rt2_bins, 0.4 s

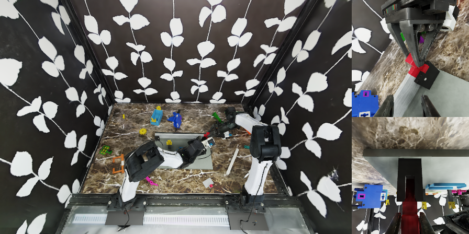R 383 -160 92, 1 71 -70, -100 2 0, 19. L 325 -100 109, 80 -47 -38, -60 -54 -60, 34. Camera -124 59 883, 63 0 -77, 1 -100 1

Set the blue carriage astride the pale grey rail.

0 128 127 126 126 129 128 136 128 128 128 128 128 128 160
